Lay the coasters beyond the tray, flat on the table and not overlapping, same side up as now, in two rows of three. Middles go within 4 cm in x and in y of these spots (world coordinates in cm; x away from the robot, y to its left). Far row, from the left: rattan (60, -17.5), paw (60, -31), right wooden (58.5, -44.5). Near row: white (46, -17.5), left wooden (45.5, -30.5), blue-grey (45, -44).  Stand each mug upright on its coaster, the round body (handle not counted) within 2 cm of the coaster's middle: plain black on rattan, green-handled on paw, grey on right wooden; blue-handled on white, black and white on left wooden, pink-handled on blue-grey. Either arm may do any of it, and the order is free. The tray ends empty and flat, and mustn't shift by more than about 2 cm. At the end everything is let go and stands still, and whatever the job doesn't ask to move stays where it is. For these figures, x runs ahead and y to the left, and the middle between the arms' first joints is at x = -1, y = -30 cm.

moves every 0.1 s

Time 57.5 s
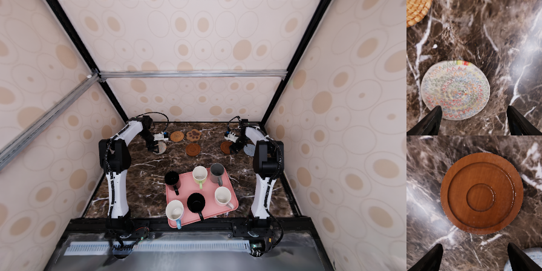C550 R555690376483598511566503575081 L421689378521598500531493405078

R515490499504502498500 L471477511509507498500
R515493499504502498500 L466480512509507498500
R514490502504502498500 L472484510508506498500
R512496504505502498500 L475495510506506498500
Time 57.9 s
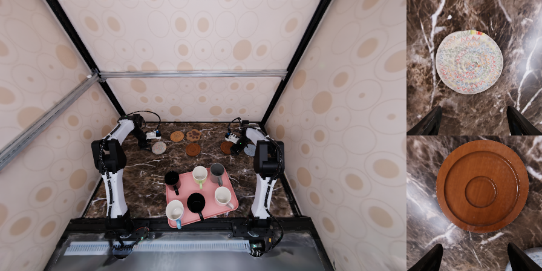C550 R556692375484598510566504575081 L408686379521598503530496405078

R510502504505502498500 L479504509505507499500
R509501503504502498500 L488502510506507499500
R509502504504502499500 L496505509506506499500
R508501506504502499500 L501506511508505499500
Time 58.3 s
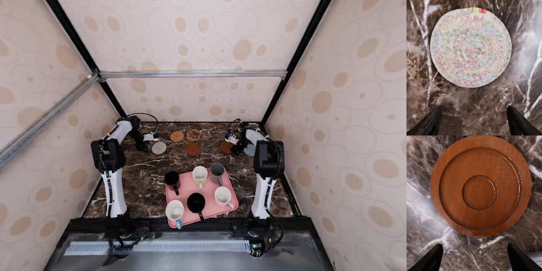C550 R557695375484598511566502575081 L404691379521598501527495404078

R508505504503502499500 L504511511507504499500
R508504503502502499500 L504510510507504499500
R508504502502502499500 L504507512507504499500
R507502502502502499500 L504505511507504499500
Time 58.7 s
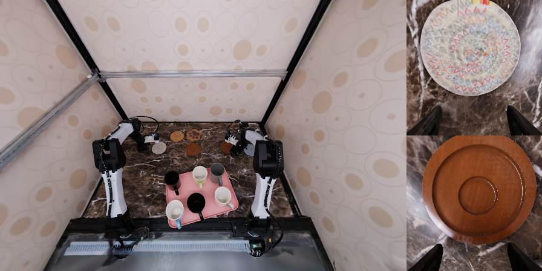C550 R557698376484598512566502576081 L404696379521598501526495404078

R507502502502502499500 L504504511507503499500
R507501502502502499500 L505504509506503499500
R508501502502502499500 L505504510506503499500
R507501501502502499500 L505504510506503499500
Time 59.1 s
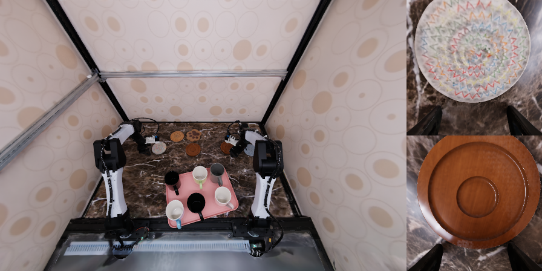C550 R557699376484598512566502576081 L404699379521598501526496404078

R507502501502502499500 L504503509506503499500
R507502501502502499500 L504502507505503499500
R508501500 L504502507505503499500
R507501499 L504502507505503499500
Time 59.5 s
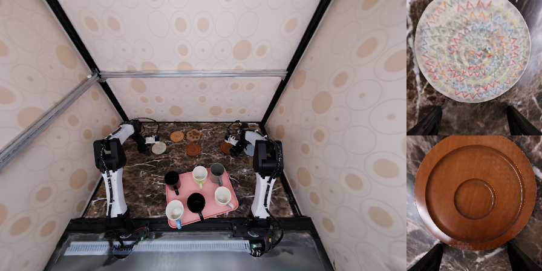C550 R557699377484598513566500576081 L404699379521598501526496404078

R507501498 L504503507505503499500
R507501498 L504502507505503499500
R507501498 L504502507505503499500
R507501498 L504502507505503499500
R507501498 L504502507505503499500
R504496499 L508498507505503499500
R502492501 L512493507505503499500
R495492505 L519494507505503499500
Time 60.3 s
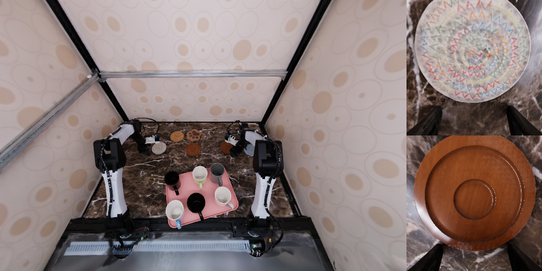C550 R557699377484598513566500575081 L404699380521598501526496404078

R490492510 L527494507505503499500
R481491519501503500500 L539494507505506499500
R474491526502503501500 L547493505505509499500
R470491530503503502500 L552493503504510499500
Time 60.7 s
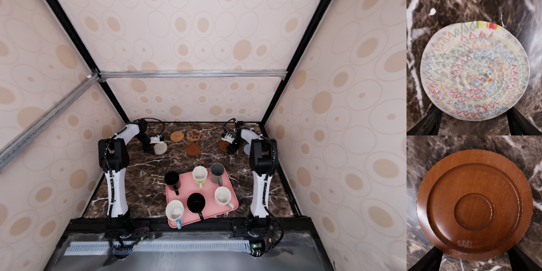C550 R552699382484598514565500576081 L411699381520598502523498403078

R469491531503503503500 L553493501503510499500
R476492524502503503500 L542493502503508499500
R476492524503503505500 L539493502503506499500
R474492526504503506500 L538493502503504500500
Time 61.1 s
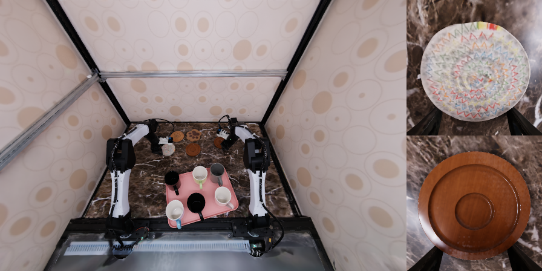C550 R542699392482597517565498576081 L426699380519598500513497401078

R476492524504502506500 L533493503504503500500
R472492527505501507500 L535493502504502500500
R469492528505501509500 L535493502504501500500
R474492525505501508500 L526493504504500500500
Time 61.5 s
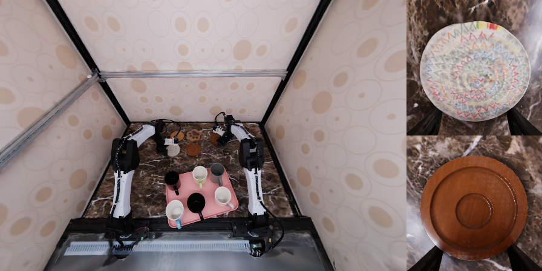C550 R534699400477595522565498576081 L436699379518598499511497401078

R475492523505500508500 L522493505504500500500
R475492522505500509500 L520493506504499499500
R478492521505500508500 L515478506504500499500
R481492517505500507500 L510463506504501499500
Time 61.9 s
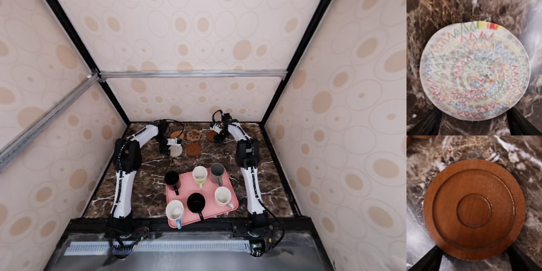C550 R528698407471592526564498577081 L440698378517599498513496401078

R485492511504500506500 L505455506505501499500
R491473507505500507500 L501443504505498498500
R495455504507501509500 L499436499504496497500
R498440502509500511500 L503437493505491495517
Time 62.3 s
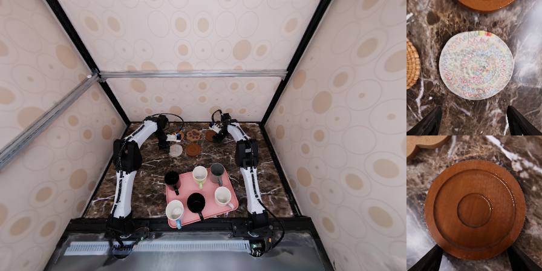C550 R526698406468591526563501577081 L440688379517599498515496401082

R501427501511499512500 L507442487506487494517
R500428506512499510500 L507455487506490494508
R503430508513499509500 L509460490507490493500
R515446496509492506500 L513462487509487492500
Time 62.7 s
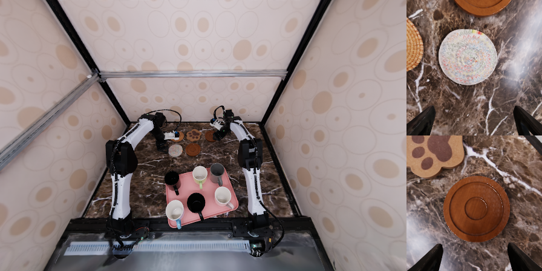C550 R526687406461587529562501579081 L439680373517598499527494404094

R525456485506486503500 L517460478509483490500
R526461484504486502500 L517459485511486491500
R530466480502485498500 L522455488514486490500
R529469476501483496500 L523458487514485490500
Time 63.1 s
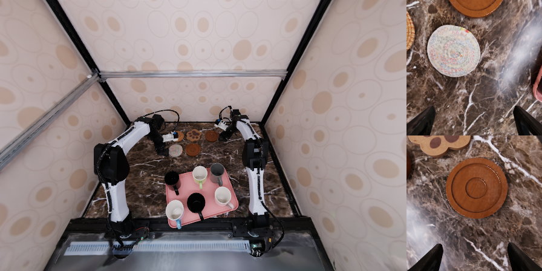C550 R534686402459588524554503584081 L441675365519598502540494409094

R526470478502484496500 L520465484512486490500
R528473476501485494500 L521464483513485490500
R534475475500486492500 L521463483514484490500
R536475476501487491500 L520465483513484490500
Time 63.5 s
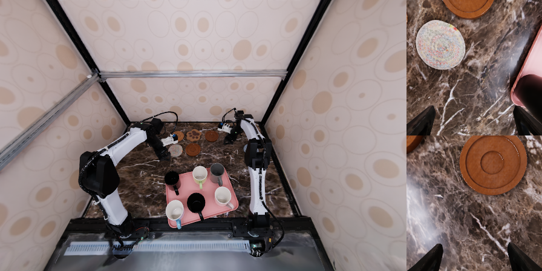C550 R543687394462592512539504592081 L445670353521597508555495417094

R541475476501488488500 L519465483514484491500
R544476476501488487500 L517468484514483491500
R545478475500489486500 L516470482513483492500
R548480475500490485500 L516471482514483492500
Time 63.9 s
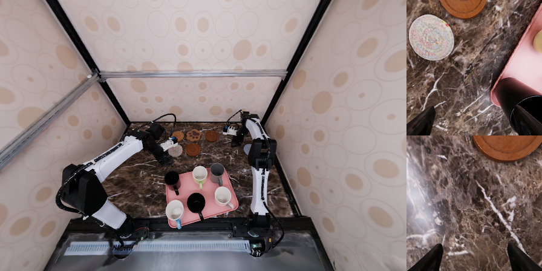C550 R554687389471596506528502596081 L449666343523596515568496426094

R550481476499492484500 L515472483514483493500
R552481477499492484500 L514473482514483493500
R539478484501495488500 L511475493513486493500
R540479485501496488500 L510477492513486493500
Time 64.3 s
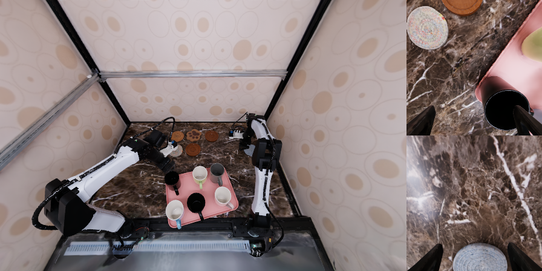C550 R567689384483599501522502598081 L452663335522595522577497436094

R542478486501497487500 L510479490513485493500
R549479486500497486500 L510480483513484493500
R540478488501498489500 L510479490513488493500
R542478489501498489500 L509480492513486493500
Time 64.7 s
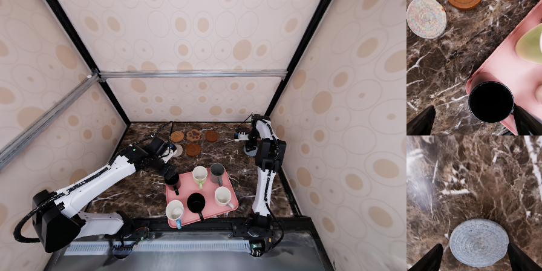C550 R579689382494600500519502598081 L454662327519594528584499446094

R543478490500498489500 L509483490513485493500
R549479491500499488500 L509484483513483493500
R540478492501499491500 L508482490513487493500
R542483493501499494500 L507483491513484492500
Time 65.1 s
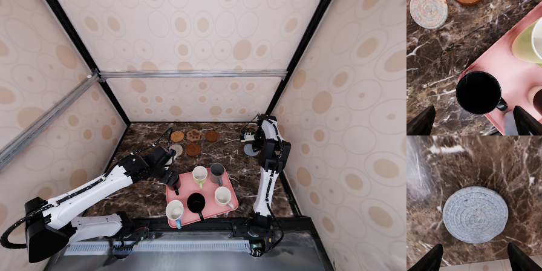C550 R589687381501600500518500598081 L456662320516593533589501454094

R542487494500497498500 L506487487513482493500
R544489496500496499500 L506490483513482493500
R533499494500497502500 L506491478513479492500
R517508490498497505500 L503492477514475492500
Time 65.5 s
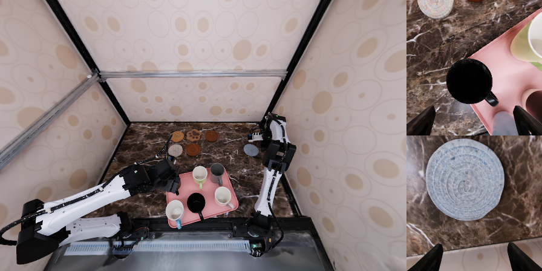C550 R603687381503600502516498599081 L458663310511590542595503469094

R503505492498497505500 L500492485512479493500
R497512496499497504500 L498494491512479493500
R497516497500499503500 L495495496512479493500
R498518497 L497497494512481494500
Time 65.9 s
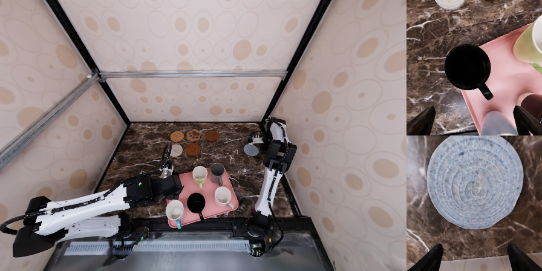C550 R603694379499600499514501599081 L459664304504587549599504485094

R500508501 L499496497510486495500
R501502504503500500500 L498499506508489496500
R501500503 L498501511507493496500
R500502500 L499502512507496496500
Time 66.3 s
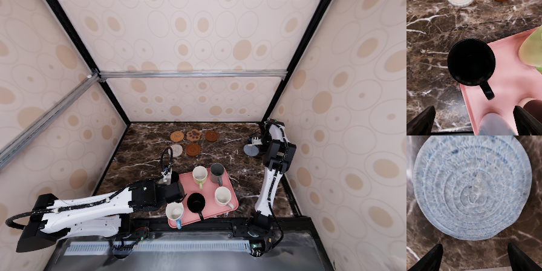C550 R603697380499600500514500599081 L458667303499586552600505494094

R499502499 L502501513507498495500
R500501500 L504499514507498495500
R499502499 L505499514507498495500
R499503498 L505499513507499495500
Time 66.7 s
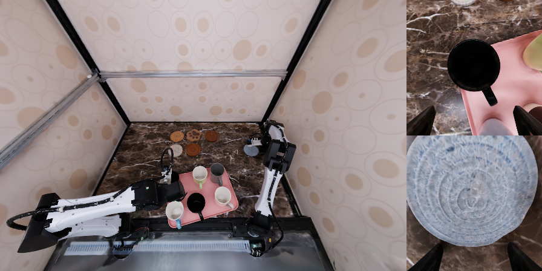C550 R603699380499600501514499599081 L458669305498585552600504497094

R498502498 L504498512507499495500
R499500498 L504495510507500495500
R498500497 L505493509506500496500
R498500497 L504492509506501496500
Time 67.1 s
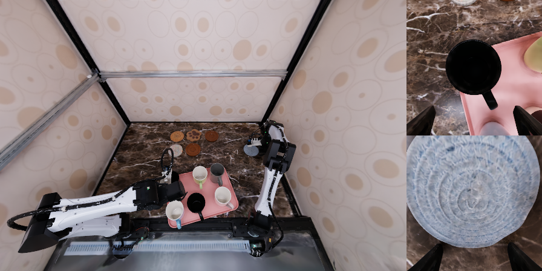C550 R603699380499600501513499599081 L458671305498585553600504498094

R498500497 L504492508506501496500
R498500497 L504491508506501496500
R498500497 L503491507506501496500
R498500497 L502492506505501497500
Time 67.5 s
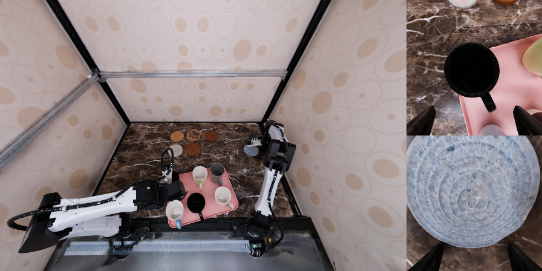C550 R603699380499600501513499599081 L458670306499584554600502498094

R498500497 L501493505504500497500
R498500497 L501495503503500498500
R498500497 L500498502
R498500497
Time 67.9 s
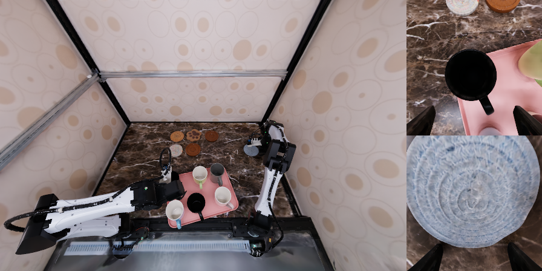C550 R603699380499600501513499599081 L459669308501582557600500498094

R498500497
R498500497
R496497497
R494493498500500502500
R485493499500500504500
R477493501500499506500
R463492504501497508500 L501509504
R451492506501495511500 L502518508
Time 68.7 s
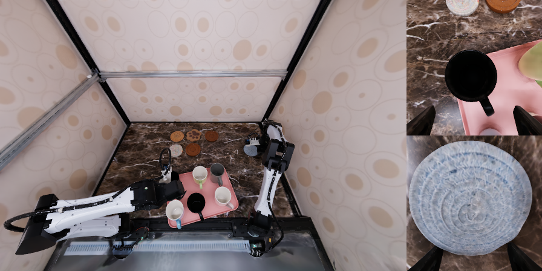C550 R598699382497600501510499599081 L458670308501582558600500498094

R446492505501494512500 L503523512
R443492504501495513500 L507524515
R452492502500496512500 L509520513
R451492501500497512500 L509518514499503498500
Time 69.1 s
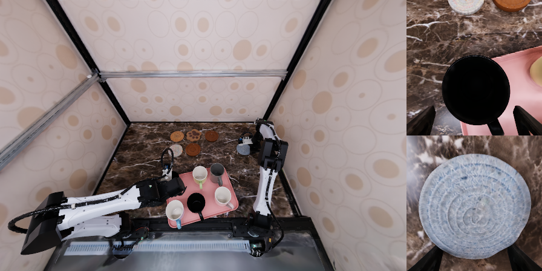C550 R584699384489599501502499600081 L457676313498581558600502500094

R450493501500497512500 L509518516499503498500
R458493499500498510500 L508516514498503498500
R455493499500499509500 L509517514498503498500
R451494500499499510500 L509516514498504498500
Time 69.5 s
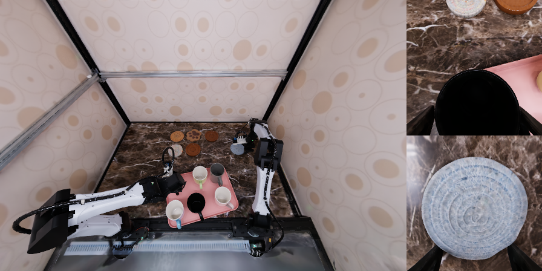C550 R572699385483598501498499600081 L457680318498581559600502500094

R454494500499499509500 L509515512498503498500
R451494500499499509500 L509511506497503498500
R454494499499500508500 L510507501498504497500
R463495498499501507500 L509505499498503498500
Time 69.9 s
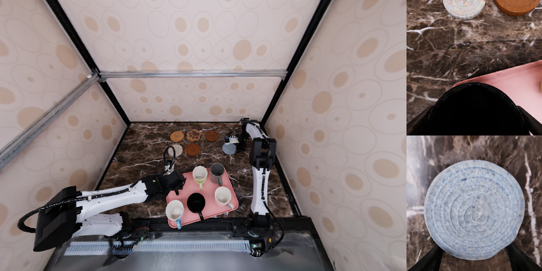C550 R558699385476597500493498600081 L457682321499581559600502499094

R461494498499501506500 L508505498497503498470
R458494498499501506500 L507504498497502498470
R460494498499501505500 L507504498497502498484
R456494497499501505500 L507504498497502498484
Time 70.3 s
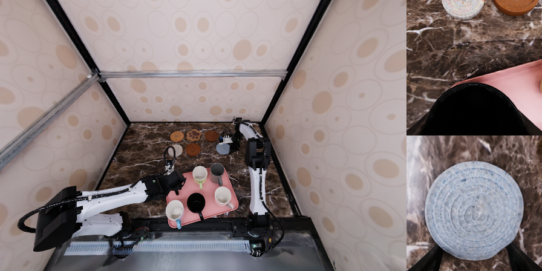C550 R546699386474596500490498600081 L457682321499581559600502499081

R456494496498502505500 L506503498497502498484
R465494496498503504500 L506503498497501498490
R467495496498503503500 L506488498497501498490
R468494497499504503500 L506473498497501498490
